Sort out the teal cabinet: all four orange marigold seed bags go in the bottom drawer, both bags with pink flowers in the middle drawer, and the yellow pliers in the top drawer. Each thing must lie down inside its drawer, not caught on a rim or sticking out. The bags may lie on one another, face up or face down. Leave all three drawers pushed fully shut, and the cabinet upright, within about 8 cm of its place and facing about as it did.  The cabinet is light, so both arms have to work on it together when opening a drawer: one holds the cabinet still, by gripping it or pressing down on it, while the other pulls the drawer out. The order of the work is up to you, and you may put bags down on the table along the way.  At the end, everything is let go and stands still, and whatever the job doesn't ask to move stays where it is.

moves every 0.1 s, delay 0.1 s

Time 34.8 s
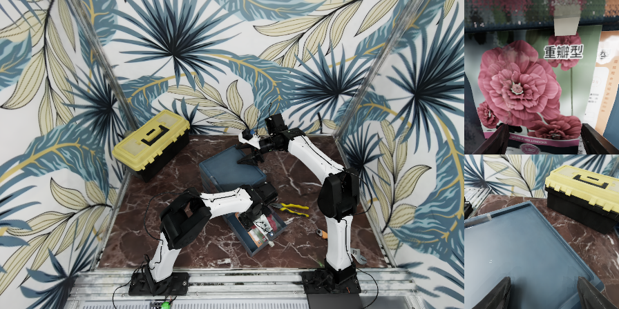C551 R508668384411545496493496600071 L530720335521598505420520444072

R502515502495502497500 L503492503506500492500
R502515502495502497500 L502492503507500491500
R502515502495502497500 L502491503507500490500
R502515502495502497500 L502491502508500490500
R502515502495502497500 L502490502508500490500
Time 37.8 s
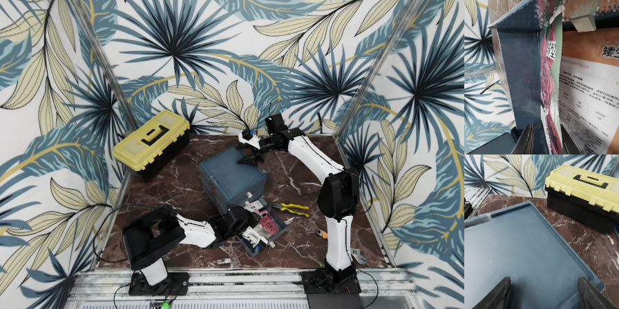C551 R508668384411545496493496600071 L530711334569557545453582468022

R502515502495501497500 L500495504499497503500
R502515502495502497500 L497496502499497502500
R502515502495502497500 L496497501500497501500
R502515502495502497500 L498495502500497500500
R502515502495502497500 L498493503501497500500
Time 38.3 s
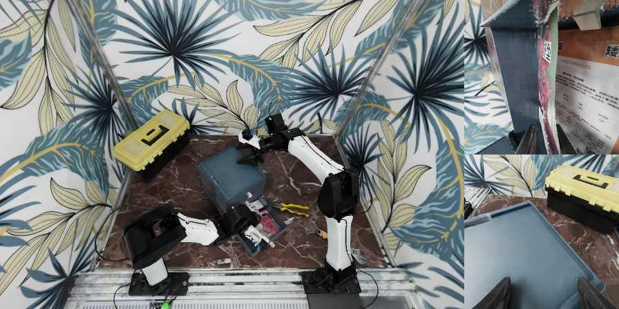C551 R508668384411545496493496600071 L530712335566561544449579466017

R502515502495502497500 L499493502
R502515502495501497500 L500492502
R503515502495502497500 L501491502
R502515502495502497500 L501491502
R502515502495502497500 L502491501
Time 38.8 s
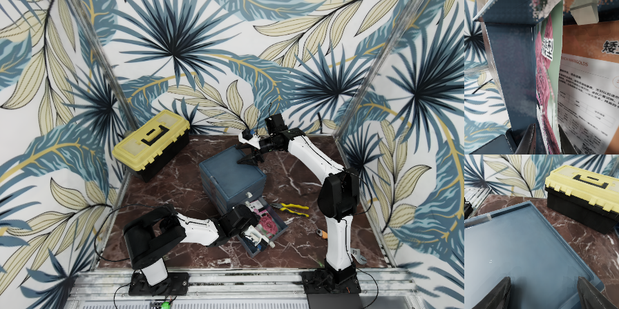C551 R508668384411545496493496600071 L530712336564562546449579465017

R502515502495502497500 L502494501
R502515502495502497500 L501498500
R502515502495501497500
R502515502495501497500
R502515502495502497500
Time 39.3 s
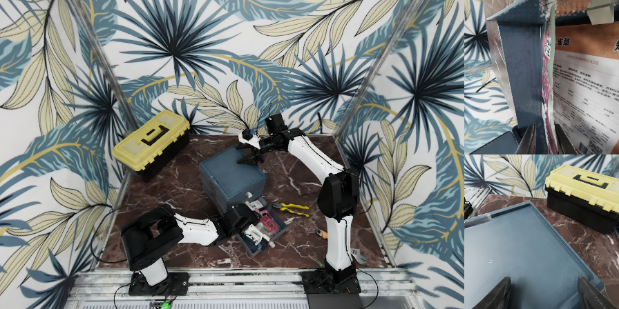C551 R508668384411545496493496600071 L530710336565560546451580466017

R502515502495501497500 L502501500
R502515502495502497500 L504501501
R502515502495502497500 L504501501500500500484
R502515502495501497500 L503502501499500500484
R502515502495501497500 L503502502
R502515502495501497500 L504500502
R502515502495502497500 L503500503
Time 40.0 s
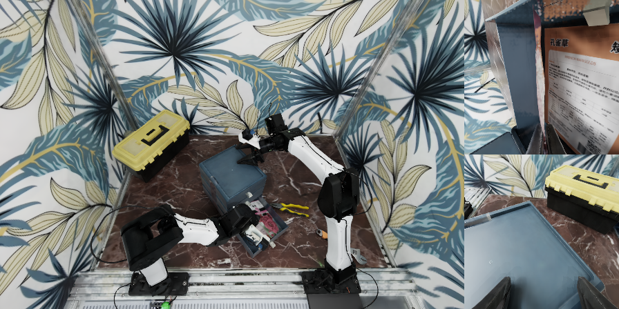C551 R508668384411545496493496600071 L530710336565561546450579465002

R502515502495502497500 L503500503
R502515502495501497500 L499499501500499497499
R502515502495501497500 L496498500499498494499
R502515502495502497500 L493495497497496491499
R502515502495501497500 L492493493495495489499
R502515502495501497500 L491490490494493488499
R502515502495501497500 L492488489493492488499
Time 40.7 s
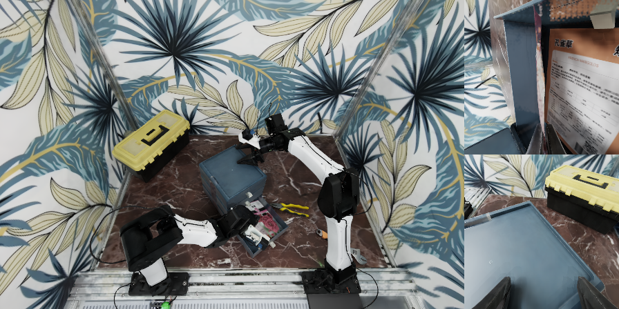C551 R508668384411545496493496600071 L530710335566558547457581461002

R502515502495501497500 L492489490493491488499
R502515502495502497500 L493488491494491487499
R502515502495502497500 L492488492495490486499
R502515502495501497500 L491489493495490486499
R502515502495501497500 L491489494495490486499
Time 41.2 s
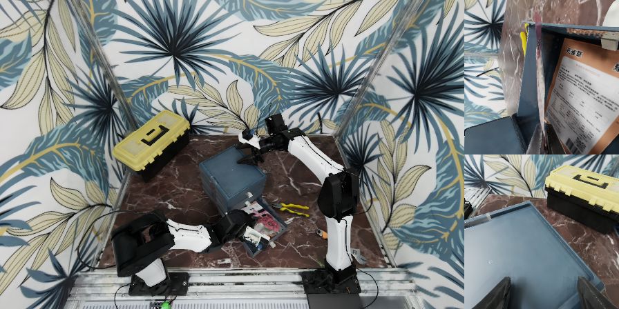C551 R508668384411545496493496600071 L528706332570552549473583451002

R502515502495501497500 L491489494495490485499
R502514502495501497500 L490487493496490485499
R502515502495502497500 L490486492497491485499
R502515502495502497500 L489478490501493485499
R502515502495501497500 L489471489504494484499
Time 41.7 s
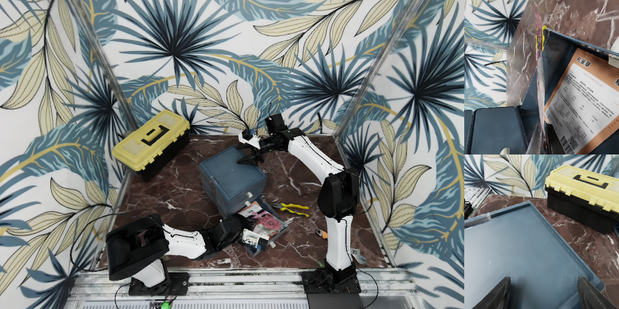C551 R508668384411545496493496600071 L527703329572545553489583445002

R502515502495501497500 L489464485507498488499
R502515502495501497500 L490459483510501492499
R502515502495502497500 L490463484512503498499
R502515502495502497500 L488475485512504505499
R502515502495501497500 L487485487511504511499
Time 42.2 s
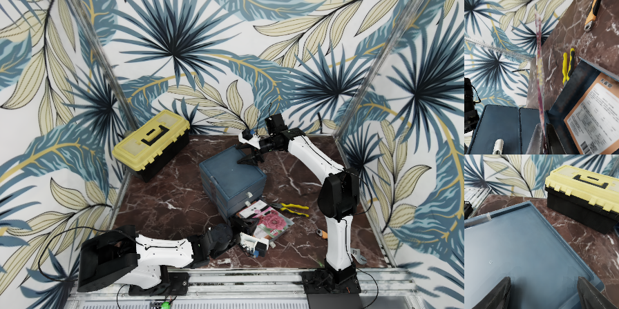C551 R508668384411545496493496600071 L526684322579524556506589454002

R502515502495501497500 L487485489510503514499
R502515502495501497500 L488475491509502513499
R502515502495501497500 L489467493508500511499
R502515502495501497500 L487465494508499512499
R502515502495501497500 L486468495507499514499
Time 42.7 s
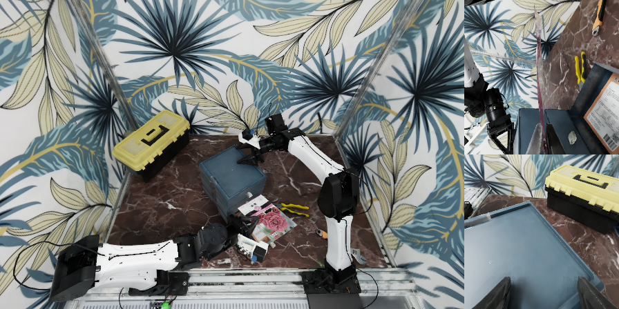C551 R508668384411545496493496600071 L524671318580521556500593464002

R502515502495501497500 L478468502508499516499
R502515502495502497500 L472467508509499516499
R502515502495501497500 L465481517508499515499
R502515502495501497500 L463496524507499514499
R502515502495501497500 L471511519504501514499
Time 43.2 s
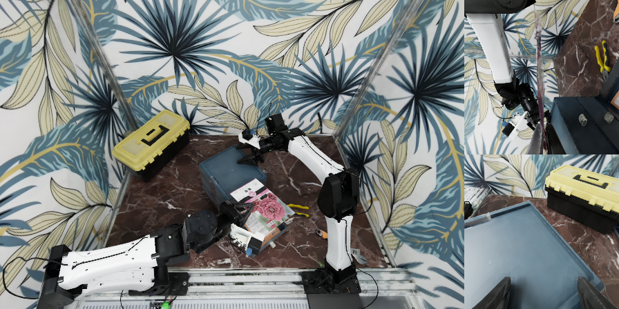C551 R508668384411545496493496600071 L516648321577520561495597475002

R502515502495501497500 L476517517503504512499
R502515502495501497500 L477517518502506509499
R502515502495502497500 L483512513502505505499
R502515502495501497500 L483514512502506505499
R502515502495501497500 L484520512501508505499
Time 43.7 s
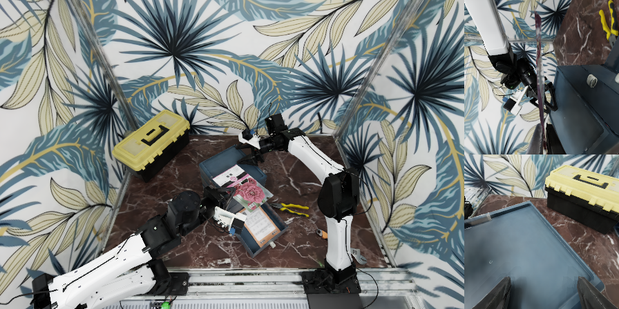C551 R508668384411545496493496600071 L504649333572523565488597479002

R502515502495501497500 L485520512500506505499
R502515502495502497500 L484520514501506504499
R502515502495502497500 L486518513501508503499
R502515502495501497500 L487518512501506503499
R502515502495501497500 L487516513502506503499
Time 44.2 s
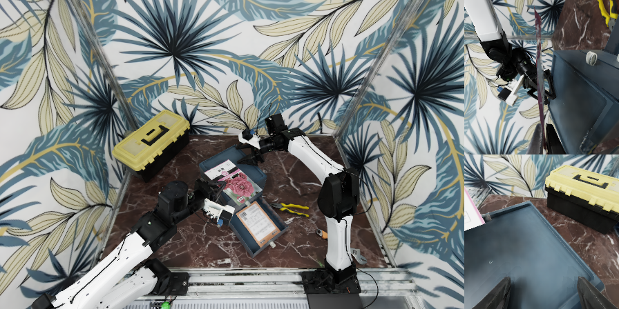C551 R508668384411545496493496600071 L496652341572524565485597480002

R502515502495502497500 L490515511502508503499
R502515502495502497500 L487516514501506502499
R502515502495501497500 L490514510501506502499
R502515502495501497500 L494513504501507502499
R502515502495502497500 L495510502502506501499
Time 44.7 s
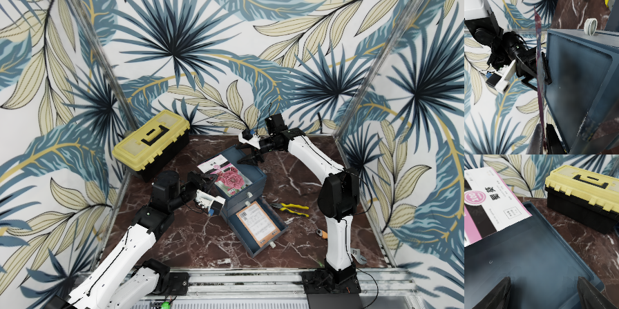C551 R508668384411545496493496600071 L489655350571526565483597480002

R502515502495501497500 L494511503502505501499
R502515502495501497500 L496511503501504501499
R502515502495502497500 L496513502500504502499
R502515502495501497500 L496513502500503502499
R502515502495502497500 L495512502500503501499
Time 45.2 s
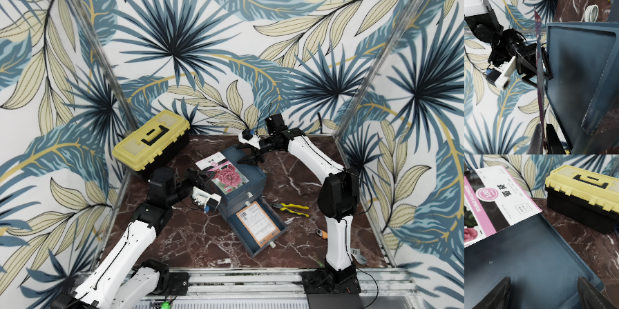C551 R508668384411545496493496600071 L486656353573524564482597483002

R502515502495501497500 L495511502500503501499
R502515502495501497500 L497511500499503501499
R502515502495502497500 L499511498499503501499
R502515502495502497500 L501509496499503501499
R502515502495501497500 L500509496
